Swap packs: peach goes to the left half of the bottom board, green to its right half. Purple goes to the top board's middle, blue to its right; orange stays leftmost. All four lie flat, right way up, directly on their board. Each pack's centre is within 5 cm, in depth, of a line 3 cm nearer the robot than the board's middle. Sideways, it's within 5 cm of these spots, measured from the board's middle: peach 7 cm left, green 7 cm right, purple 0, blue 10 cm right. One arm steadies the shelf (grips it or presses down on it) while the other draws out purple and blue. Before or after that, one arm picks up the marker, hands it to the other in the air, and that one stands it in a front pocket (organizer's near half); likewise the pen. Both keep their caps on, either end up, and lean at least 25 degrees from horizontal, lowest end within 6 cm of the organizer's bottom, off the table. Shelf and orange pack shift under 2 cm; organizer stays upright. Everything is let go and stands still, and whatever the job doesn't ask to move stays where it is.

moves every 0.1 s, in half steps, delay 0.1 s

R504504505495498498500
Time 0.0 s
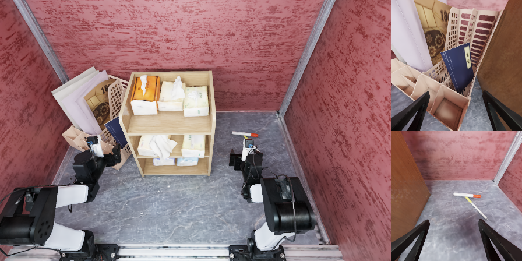C550 R549701386500531595600500500093 L400692388503525597600490499093

R508506510488496496500
R512508519481492495495
R516502528478488494495
R514502529475484493492
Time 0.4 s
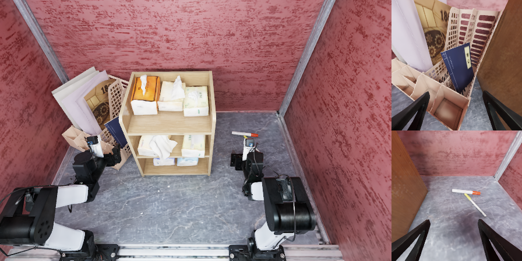C550 R552703388500539592600498501089 L400692388503525597600490499093

R513510525470482491493
R511518521468480490492
R510524520464480491495
R509534518462480492493
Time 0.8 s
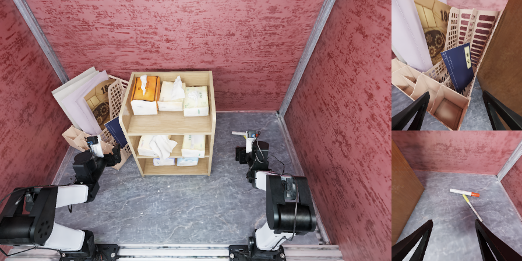C550 R555702393496550587600495507079 L400692388503525597600490499093

R511538515459480491495
R512538514458480492492
R512534514459480491495
R514532514460480493493
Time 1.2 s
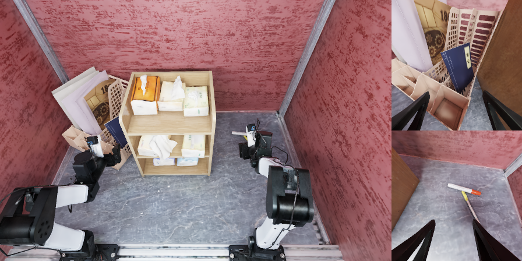C550 R558704398493563578599493514071 L400692388503525597600490499093

R513534510458480493495
R514534507458480493492
R514534507458480493495
R513534505458478493493
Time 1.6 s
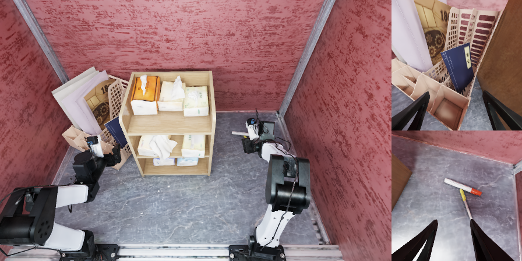C550 R561707402491575565597491523062 L400692388503525597600490499093

R514534503456480494495
R513532501456480494493
R514532498456480494495
R516532496456482494493
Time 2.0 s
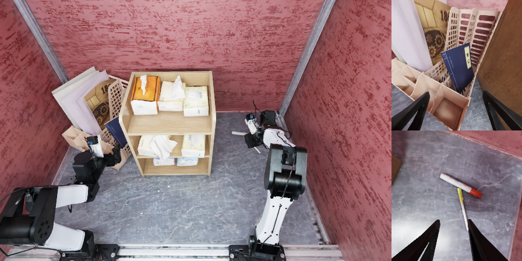C550 R565710408490586549594492533052 L400692388503525597600490499093

R517534495456482492495
R520534490456484492493
R518530486460486493495
R514528477465488495500
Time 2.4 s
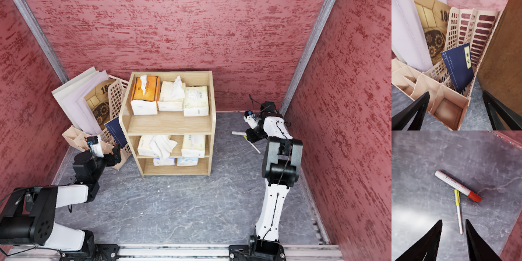C550 R567712412490592537591494541044 L400692388503525597600490499093

R513524475468490496500
R513522479471492497500
R514520486472492496500
R510520483475494497500
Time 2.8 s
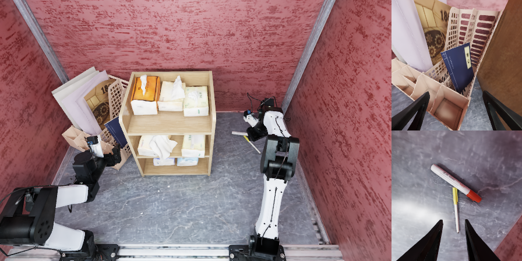C550 R569713414491596526589496545043 L400692388503525597600490499093

R509520479475494497495
R509520479475494497495
R507518480480494498500
R505518476482496499500
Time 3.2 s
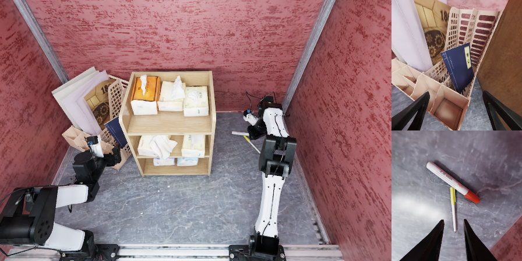C550 R570714415492598520588497547039 L400692388503525597600490499093

R502516473485496500500
R502514480489498500500
R503512486492498501500
R503512486492498501500
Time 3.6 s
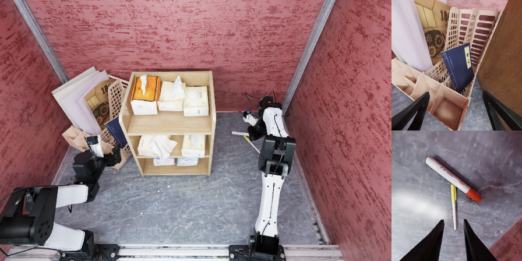C550 R570715413492598517588499548039 L400692388503525597600490499093

R502512488492498501500
R503510492494498500500
R500504496
hold
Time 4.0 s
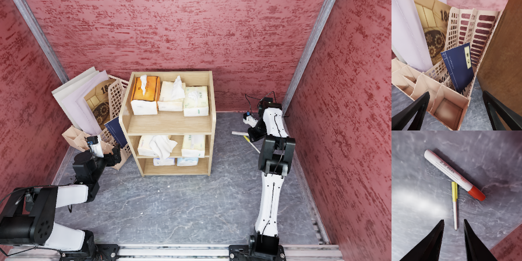C550 R571717412492599513587501549039 L400692388503525597600490499093

R500496500
R501496502
R501496502
R501496502
R501496502
R501496502
R501496502
R501496502
R500514504 L500484478502504510500
R498532505 L498468460505508517500
R496548506 L500448437509512527500
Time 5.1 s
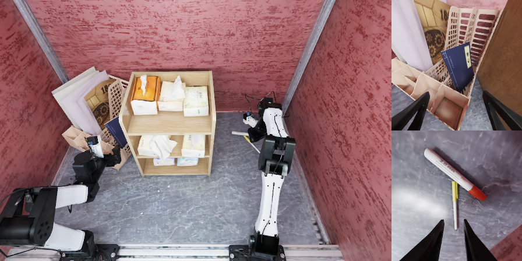C550 R571717412492599513587501549039 L400692386503526597600492499093

R495562504 L500438431511516532500
R495554504500498500500 L499460446505512528500
R494558507 L505474444500514532500
R492562508 L510484440497518536500
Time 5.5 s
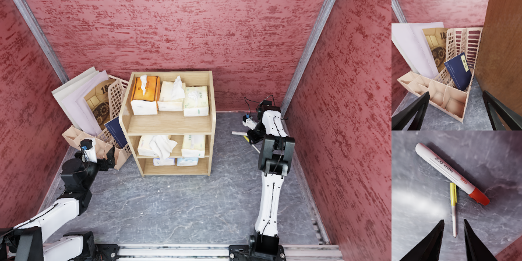C550 R571722412492599514587500549039 L400680377505517598600505494093

R492552506 L507492449496514528500
R492542501 L519488451502520532500
R493528499 L533496450500524537500
R493524499498498501495 L552500448504530542500
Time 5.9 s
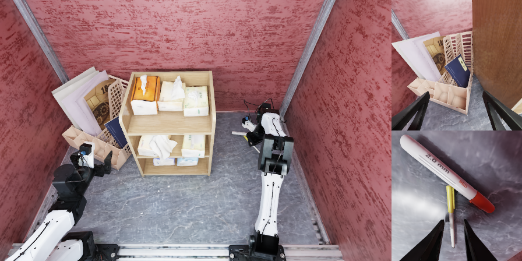C550 R571726413492599514587500549039 L401675369510515598597519487093

R493526494496498502495 L566494455510534541500
R493526494496498502492 L579508465509538542500
R493522494496498502492 L581514471507538543500
R494520496496498502492 L581508471511538543500
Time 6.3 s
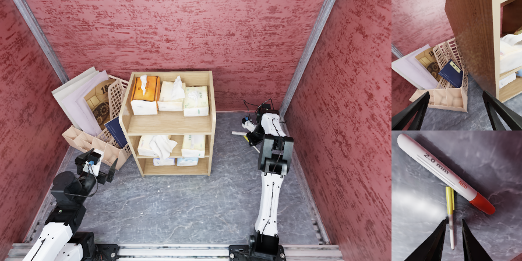C550 R571727414492599515587500549028 L412673362526512596587541471093

R494518496496498502492 L579502472516536543500
R493518494496500502492 L576500469519536542500
R496516495498500501492 L573500468521536541500
R497516497498500501492 L571500467524534538500
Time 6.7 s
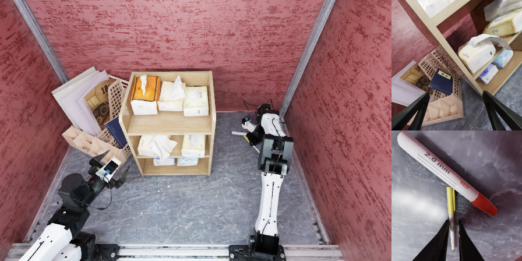C550 R571727413492599514587500550018 L424674358541513590572557460093

R498514496497500499492 L572498464526534537500
R498486486497500499494 L570498460529534533500
R499458477497500499495 L566490460532532530500
R498454475497500499495 L544488471528522521500
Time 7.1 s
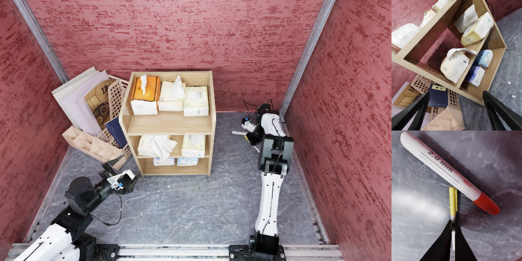C550 R571727413491599515587500550009 L437675352557513581551572453093

R492432460497500499495 L537486474528520516500
R489408446498502501495 L533486476527518513500
R485388437500502500506 L540486471527522513500
R488392461506502500500 L530484479522518511500
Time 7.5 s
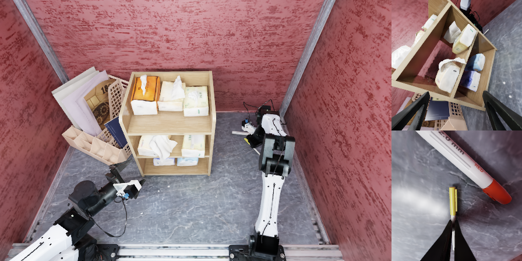C550 R570725407491599510587503550008 L443676347565511575538581456093

R481402458509504501500 L532486478522518511500
R473418444505504502500 L539490473522520511500
R463426426503506503500 L548492465524526512500
R471430456507506501500 L533492476520518507500
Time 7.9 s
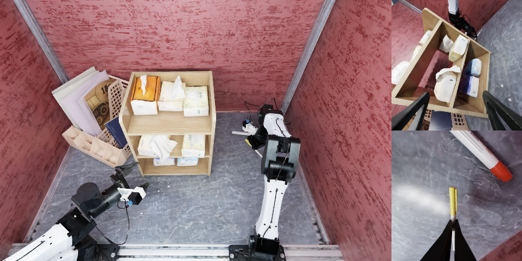C550 R567716398491599508587504549008 L449676343572509569528587459093

R470426458512506502500 L531490474522516506495
R468426455512508504500 L538488467525520507495
R464428433509508505500 L546490459527524508500
R468430455510506504500 L533490471522516506500
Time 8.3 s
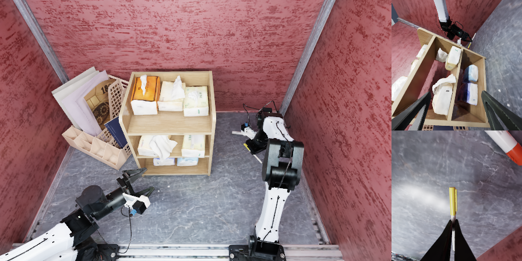C550 R563712388490599507588505547008 L455677338579508561519591463088

R466430455510506504500 L532490472523516503495
R463434448509508505500 L536488466525518503495
R458436429507508506500 L545490458528520504493
R465438447509508505500 L535488468522516502495
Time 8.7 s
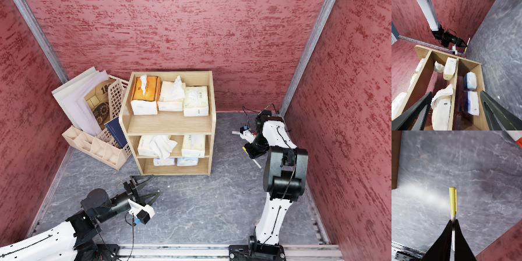C550 R559706379490599508589505546008 L462678332585508552510595469083

R465436447509508507500 L533482469523514499492
R462440440506508508500 L535482464525516498492
R458442424504508509500 L545484451529520497492
R463444442506506508500 L532484463524516496495
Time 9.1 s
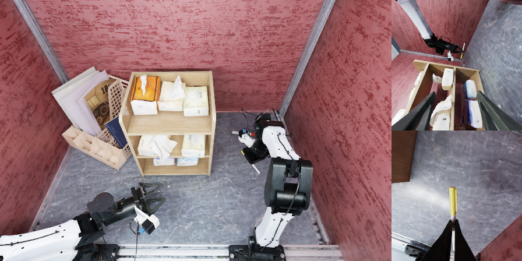C550 R555701370490599510590505544008 L468680326590507543503597477072

R461444438506508508500 L532482467524514495492
R459448432503508507500 L535478464526516494492
R453446418501508508500 L545478451528520495492
R463450435501508508500 L535476464524516495495
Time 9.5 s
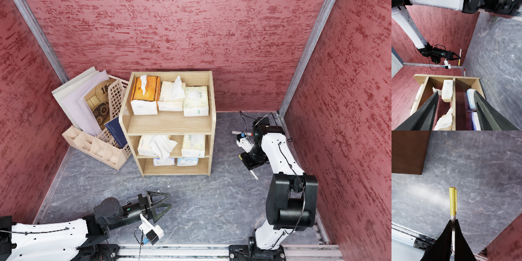C550 R550696361489599511590505543008 L475682319594507534498599485061

R459452437502510510500 L528468473522512491492
R451458434499510509500 L528464478521510489492
R439456421500510511500 L532466474520512490495
R452458436501510508500 L528464480517510489500
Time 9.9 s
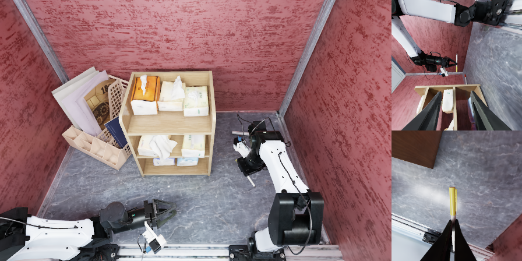C550 R544691352488599511591507541008 L479684313596508526494600493051

R450460441500514511500 L518458492514504486500
R440466445498514510500 L511458500510500487500
R427468437498514510500 L507462501506500489500
R446470449499514509500 L507464501506500489500
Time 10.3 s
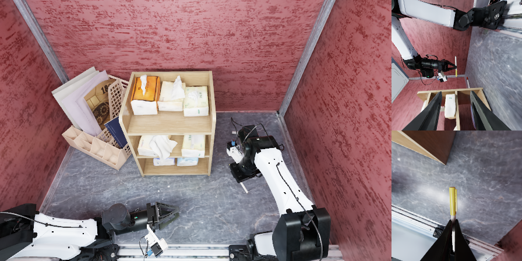C550 R535688344486598510591509540008 L481684311597506523494600497050

R447472455499518509500 L507466501504500490500
R440476460499520509500 L504470500504500490500
R424476458499518509500 L503478501501500493500
R421476461501518508500 L500488500
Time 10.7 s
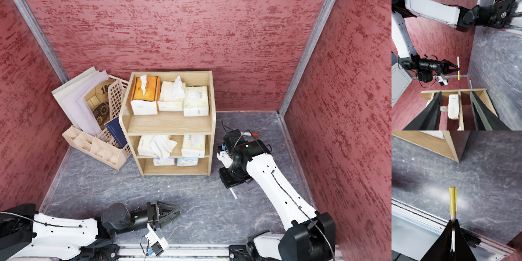C550 R524686337483598509592512538008 L482681312597502523498600499050

R422474469503522507500 L500494500
R419472477504524509500
R443472493506522508500
R439470499506522510500
